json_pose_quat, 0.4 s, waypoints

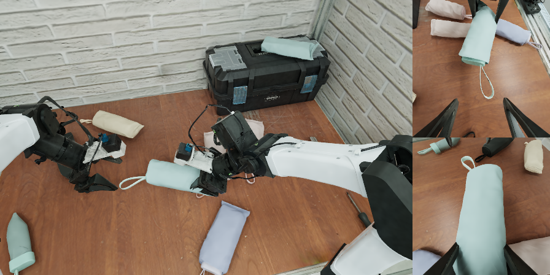R 301 -44 98, 22 66 -72, 94 -33 -2, 51. L 343 153 131, -11 -63 -77, -99 15 1, 77. Camera -41 -1 701, 61 -13 -78, -21 -98 0
{"right": {"position": [0.301, -0.044, 0.098], "rotation": [0.222, -0.758, -0.535, -0.299], "gripper": 0.051}, "left": {"position": [0.343, 0.153, 0.131], "rotation": [0.263, 0.616, -0.710, 0.218], "gripper": 0.077}}

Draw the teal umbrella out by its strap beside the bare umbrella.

{"right": {"gripper": 0.011}, "left": {"position": [0.338, 0.126, 0.093], "rotation": [0.250, 0.644, -0.686, 0.229], "gripper": 0.078}}
